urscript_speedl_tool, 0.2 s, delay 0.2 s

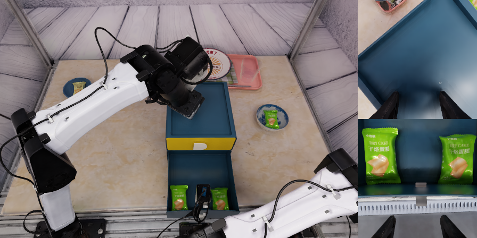R 56 618 91, 1 93 36, 100 -1 0, 57. L 22 512 404, 27 89 37, 80 1 -60, 53. Camera 747, 0 82 57, 100 0 0

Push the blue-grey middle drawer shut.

speedl(in_tool([-0.001, 0.002, 0.003, -0.01, -0.01, -0.01]), a=5) # right
rq_move(84) # right
speedl(in_tool([0.002, -0.002, 0.001, 0.00, 0.00, 0.00]), a=5) # left
rq_move(99) # left
